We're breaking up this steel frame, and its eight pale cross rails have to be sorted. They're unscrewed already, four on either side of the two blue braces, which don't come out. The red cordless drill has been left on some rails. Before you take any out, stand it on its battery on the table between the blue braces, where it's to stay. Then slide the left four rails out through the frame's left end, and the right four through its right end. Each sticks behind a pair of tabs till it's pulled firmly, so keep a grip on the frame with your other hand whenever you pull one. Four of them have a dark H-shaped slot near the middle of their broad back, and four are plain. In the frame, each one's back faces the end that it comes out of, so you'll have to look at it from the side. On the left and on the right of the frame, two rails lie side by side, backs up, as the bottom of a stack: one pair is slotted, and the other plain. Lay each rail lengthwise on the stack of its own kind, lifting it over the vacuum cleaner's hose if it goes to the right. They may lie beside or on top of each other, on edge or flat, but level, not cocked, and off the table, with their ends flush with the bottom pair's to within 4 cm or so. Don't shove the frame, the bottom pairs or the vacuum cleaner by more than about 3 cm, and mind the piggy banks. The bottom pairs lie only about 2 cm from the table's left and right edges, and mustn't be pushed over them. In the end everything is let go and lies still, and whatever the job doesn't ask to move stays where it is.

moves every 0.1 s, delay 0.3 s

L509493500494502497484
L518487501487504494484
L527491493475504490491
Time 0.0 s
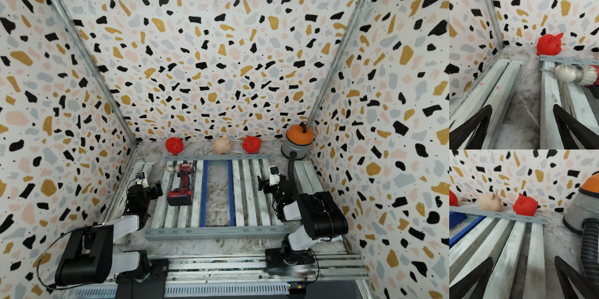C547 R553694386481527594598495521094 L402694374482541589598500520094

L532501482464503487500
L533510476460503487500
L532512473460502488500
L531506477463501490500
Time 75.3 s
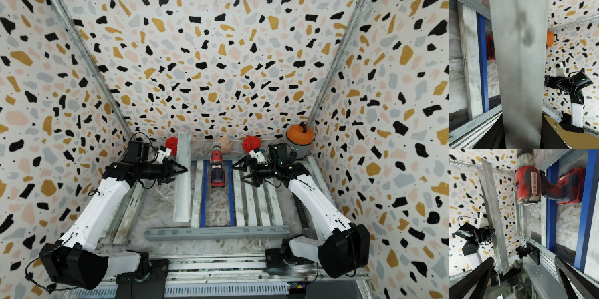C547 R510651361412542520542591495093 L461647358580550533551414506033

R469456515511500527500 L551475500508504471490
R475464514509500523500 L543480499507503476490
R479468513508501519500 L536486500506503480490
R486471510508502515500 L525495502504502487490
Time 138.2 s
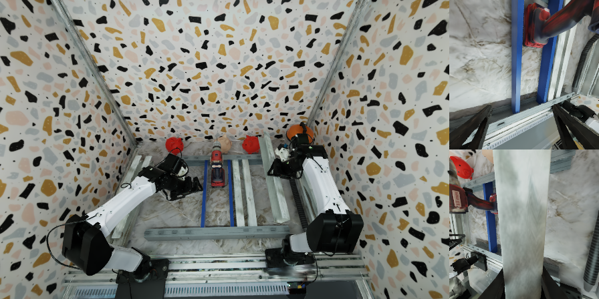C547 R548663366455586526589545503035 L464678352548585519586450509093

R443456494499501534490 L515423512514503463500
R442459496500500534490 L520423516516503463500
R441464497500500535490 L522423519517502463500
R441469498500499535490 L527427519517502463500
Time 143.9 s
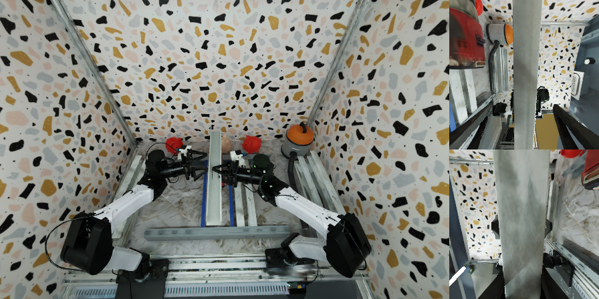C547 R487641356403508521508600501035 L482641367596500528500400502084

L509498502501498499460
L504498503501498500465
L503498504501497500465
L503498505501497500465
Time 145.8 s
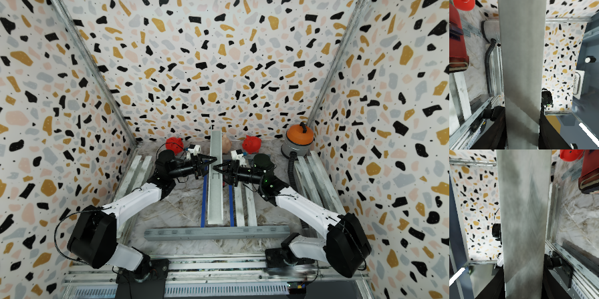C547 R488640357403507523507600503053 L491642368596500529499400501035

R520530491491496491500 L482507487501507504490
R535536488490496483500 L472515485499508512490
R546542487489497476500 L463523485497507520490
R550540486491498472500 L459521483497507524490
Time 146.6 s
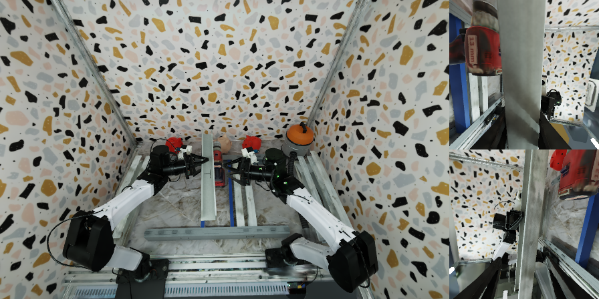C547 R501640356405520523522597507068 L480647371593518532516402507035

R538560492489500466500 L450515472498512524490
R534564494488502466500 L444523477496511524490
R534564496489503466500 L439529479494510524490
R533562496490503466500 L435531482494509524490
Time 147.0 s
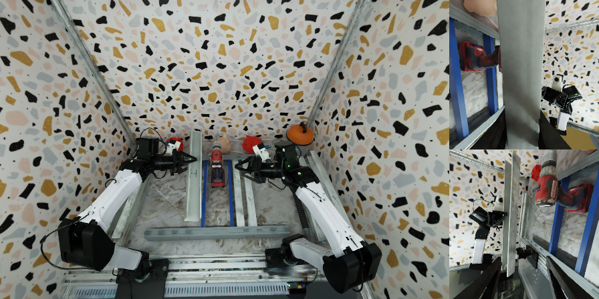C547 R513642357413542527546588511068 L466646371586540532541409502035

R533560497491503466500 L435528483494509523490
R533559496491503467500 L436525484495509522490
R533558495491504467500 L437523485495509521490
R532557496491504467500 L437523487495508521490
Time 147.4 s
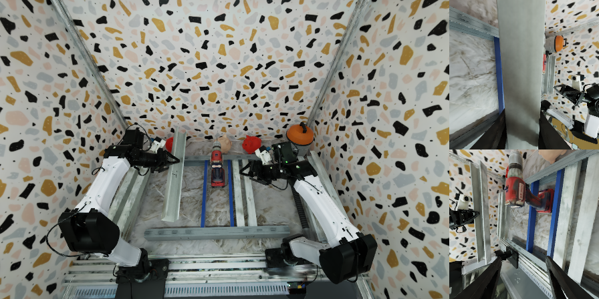C547 R520654360430564530569571510068 L444653374571563532566424502035

R533559497492505467500 L437522489495508520490
R531563502493506467500 L438522490495508520490
R528566506496507468500 L438522490495507520490
R519570512499507471500 L438522487495507520490
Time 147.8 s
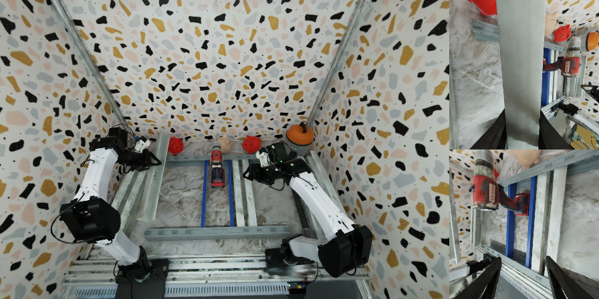C547 R526664363450579535586550509068 L420660376551580532584445501035

R512572517503508474500 L438522485496507520490
R506568514502507479500 L437521486497507520490
R504561510501506483500 L437521489498508521490
R507549501498505487500 L442523492498507518490
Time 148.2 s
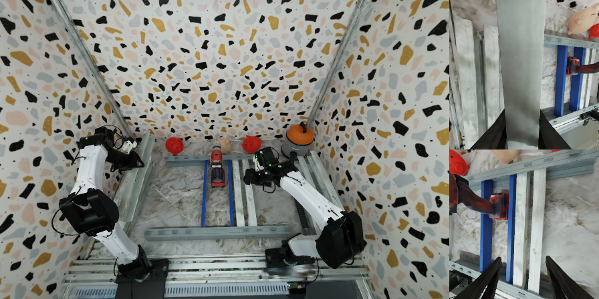C547 R528679368472588539596527508068 L397666378529591531595469501035

R511542492494505489500 L448527493498506516490
R515534487492505491500 L464535491498505510490
R516529485491504492500 L478541489498505505490
R518528483490504492500 L493543489498505500490
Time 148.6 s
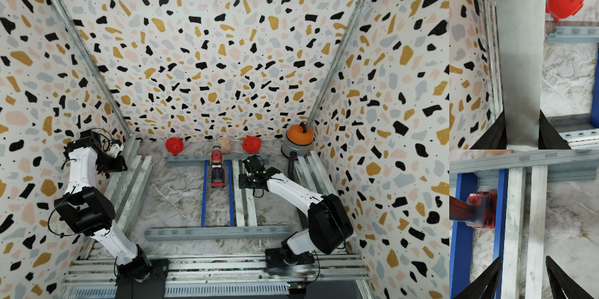C547 R524692373482587545598515509068 L376671378506595531600494500035

R518528482489504492500 L501538490499504497490
R518528481489504492500 L505531491499504496490
R518529480489504492500 L507527491499503495490
R517525481490503493500 L509521489498503495490
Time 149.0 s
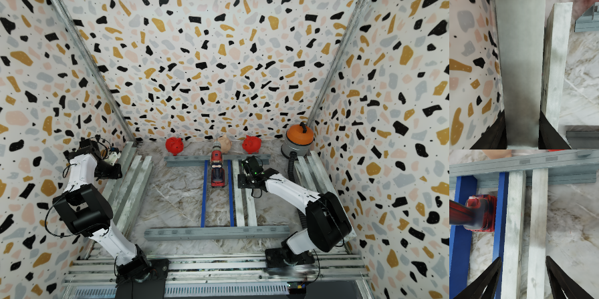C547 R524693375483586547599515509068 L367684376498596528600503499035

R513517485492502494500 L510518486497503494490
R508507492495501497500 L511513486497503494490
R504503496497501498500 L511510486497503493490
R502501498 L511508486497503493490
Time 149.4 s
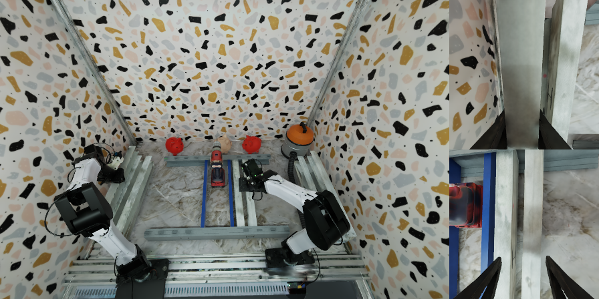C547 R527698371488590542599510506068 L366691376497596528600503499035

L511507486497503493490
R499498502 L511507486497503493490
R498497502 L511507486497503493490
R498497502 L511505488498503494490
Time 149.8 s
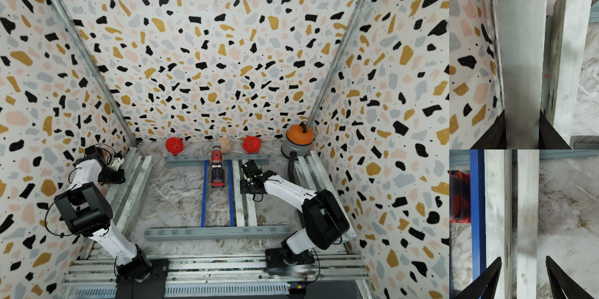C547 R528700369491592538600508505068 L366692375497596528600504499035

R498497502 L511504488497503494490
R499497503 L510504489496503495490
R499497503 L509504491496502496490
R498497503 L508503493497501497490
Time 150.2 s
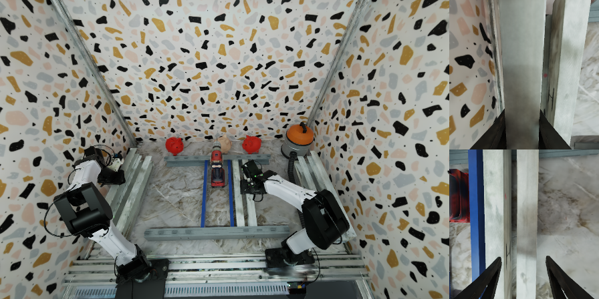C547 R528700369491592538600508505068 L367693375499596529600502498035

R498498502 L507503494497501498490
L506503494497501498490
L505503495497500498490
L504503495497500498490
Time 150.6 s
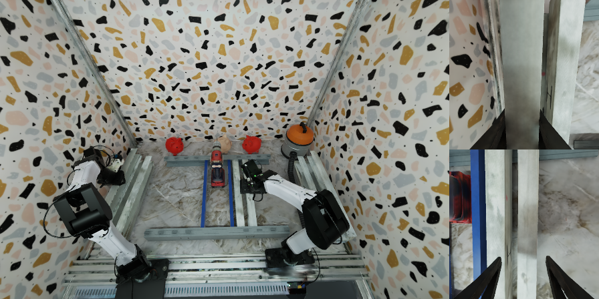C547 R528700369491592539600508505068 L367693374501596529600500497035

L504503496497500498490
L504503496
L503503496
L503503496
L503503496
L502503497
L501503497
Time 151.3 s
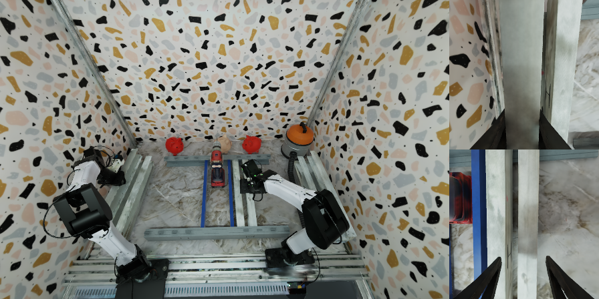C547 R528700370491592539600508505068 L368693373502596529600500496035

L501503497
L501503498
L500503498
L500503499
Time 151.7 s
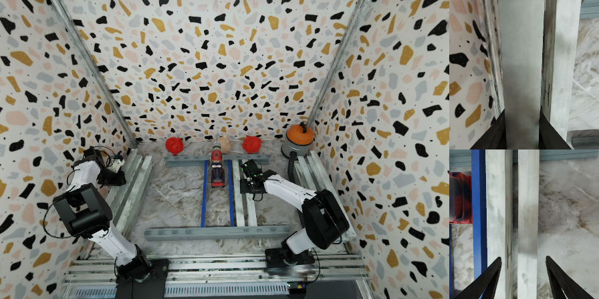C547 R528700370491592539600508505068 L368693373502596528600499496035

L499503499
L499502500
R500500500501500500484 L499503500499499500515
R500500500501500500484 L499503500499499500515
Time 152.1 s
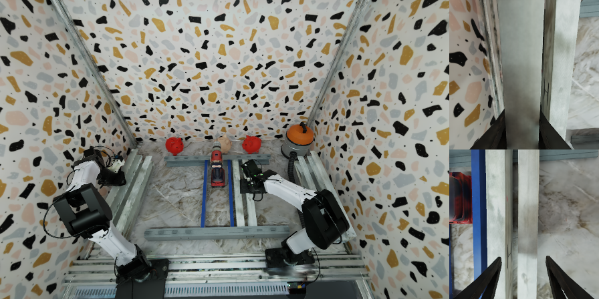C547 R528700370491592539600508505068 L369693373503596528600498496035

R500500500500500500492 L499502500500499500514
L493496510505500504500
L492493514508500505500
L492493513507500505500
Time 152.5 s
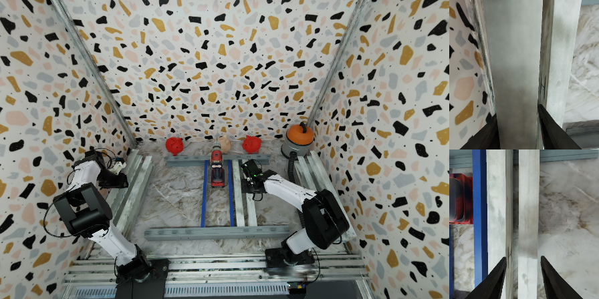C547 R528700370491592539600508505053 L371695369507598521600494496048

L493494510506500504500
L495493507504500503500
L498479501502500502500
L500464496501500501500
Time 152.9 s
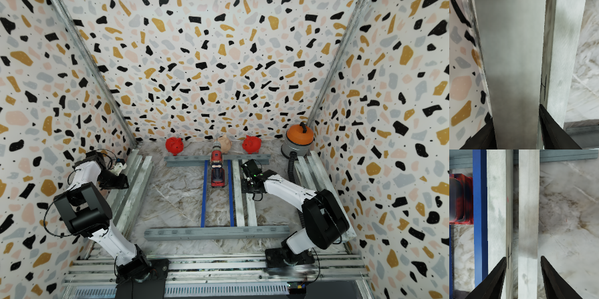C547 R528700370491591539600508505053 L371696369507598520600494496049

L498449497
L497440499504499502500
L499444501506499503500
L502452500507498504500
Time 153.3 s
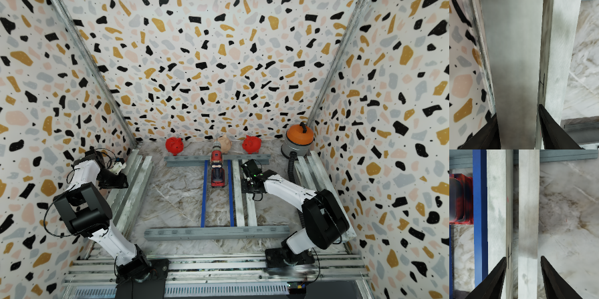C547 R528700370491591539600508505053 L371692368507598519600493496049

L516469497506496504500
L528481497507494504500
L545492492506494503500
L554499490506493503500
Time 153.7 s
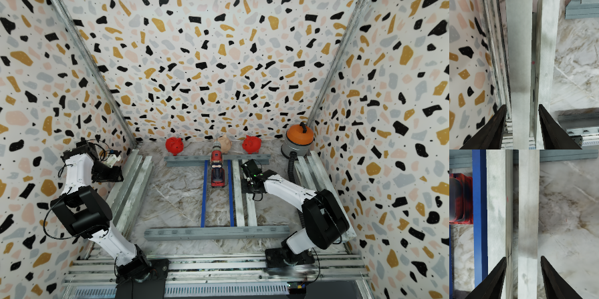C547 R528700370491592539600508505053 L371679369505597522600495497049

L555502490506492504500
L555503491507491504500
L554503493507490504500
L553504493507490503500
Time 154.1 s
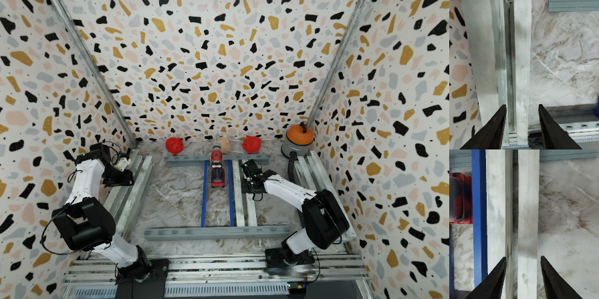C547 R528700370491592539600508505053 L388680362506598521600494499049

L553504494508489503500
L554505494508489502500
L556505496508489502500
L557504499509489501500
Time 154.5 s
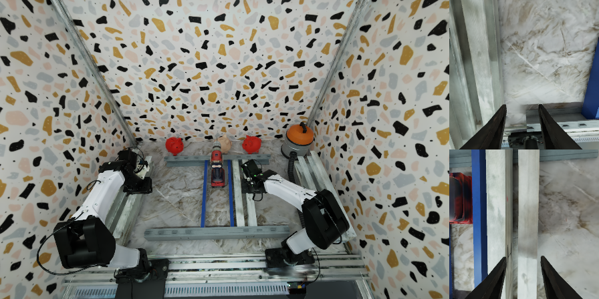C547 R528700370491592539600508505053 L410684355504598520600495500049

L559505501509489501500
L560506502509489500500
L562509505508490499500
L563513507506491499500
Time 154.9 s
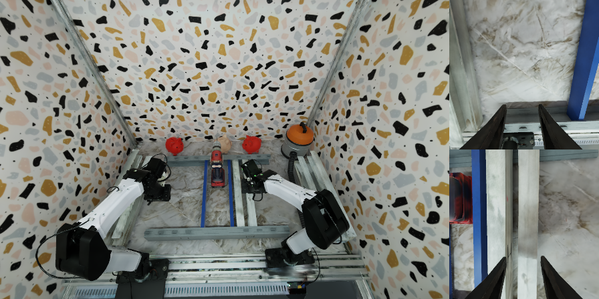C547 R528700370491592539600508505053 L431689349503598520600497501049

L564512510507493499500
L567506514508494498500
L560504520510496496500
L552506523511497495500
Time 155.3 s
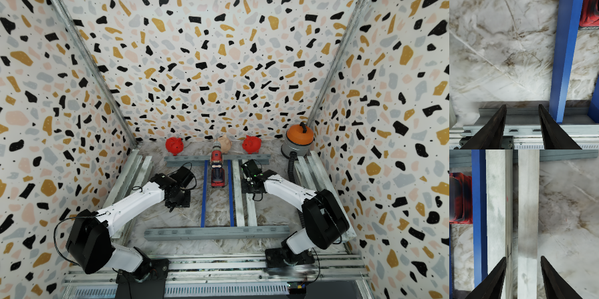C547 R528700370491592539600508505053 L452695345501598519600499501049

R502509499498500499500 L535517525510498495500
R504517497495500497500 L525525527510498496500
R505528495492500495500 L514531527509498497500
R505534493490500494500 L507536522507498499500
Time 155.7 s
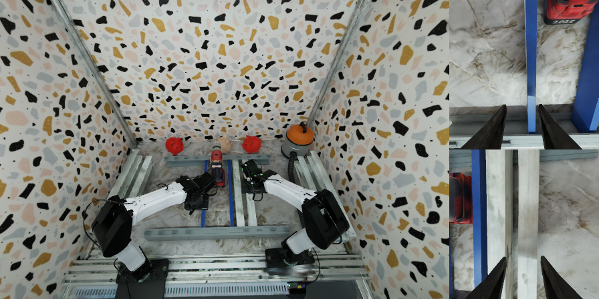C547 R528700370491592539600508505053 L470700345501598520600498500049

R506534492490500494500 L501528517505499500500
R506531492491500494500 L499519515505499501500
R504520494494500497500 L500507515506499500500
R503511496497500498500 L501502514506499500500
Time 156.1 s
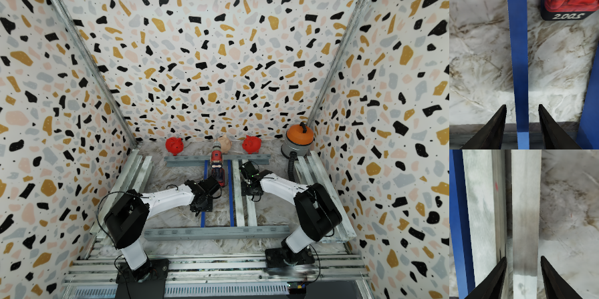C547 R529708368496595531600503504053 L473712348502598521600498500049

R502504498 L500500513505499500500
R502503498 L499500512505499501500
R502503498 L499500511505499501500
R502503498 L499500511505499501500
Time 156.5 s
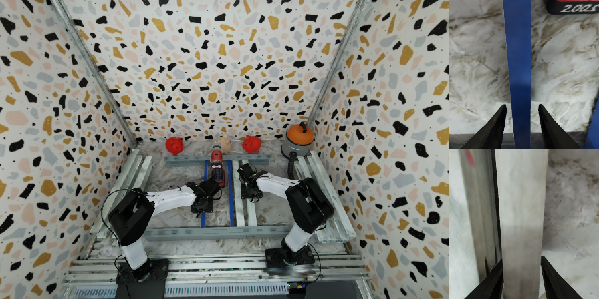C547 R530713367499597525600500504053 L473715349502598521600498501049

R502503498 L499499509504499501500
R502503498 L499499507
R502503498 L500499504
R502502498 L501499502
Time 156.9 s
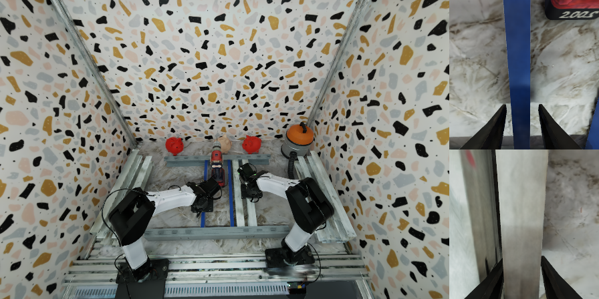C547 R530713367499597525600500504053 L473715350501597523600498502049

R501501499
hold
hold
hold
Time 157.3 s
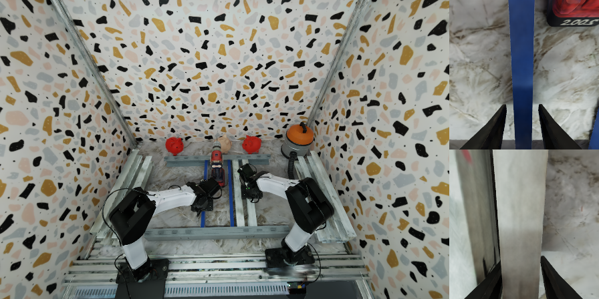C547 R530714367499597525600500504053 L472715351500597525600499502049

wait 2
R499501499500500500460 L500500500499501500460
R497501499500500500460 L499502499499501500460
R499501499500500500466 L500502499499501500470
R501501499499500499467 L497502499499500501484
R518504493497502492467 L478514485492499510484
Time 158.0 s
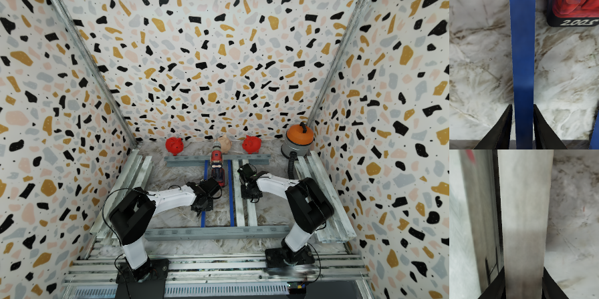C547 R529714367499597525600500504034 L473715351501597525600499502023

R535507488495504486490 L458526472485499518484
R540483510507508482490 L443531462481498524490
R545459531520512477490 L429535452477498530490
R544459531519512478490 L430535453477498530490
R542461529518511479490 L431534453477498530490
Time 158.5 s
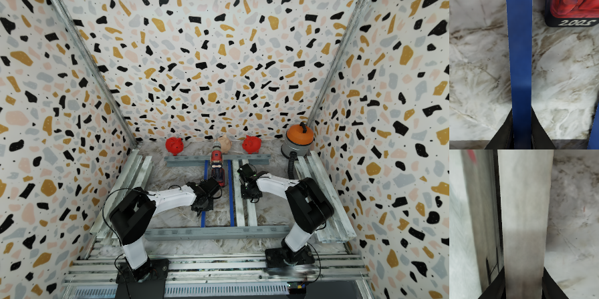C547 R529714367499597525600500504034 L473715352501597525600498502016

R550495490498508480490 L436527462481498527490
R559527452479505479490 L440521470485497526490
R557526453480504480490 L439522469485497526490
R542523456481502484490 L438524468485497526490
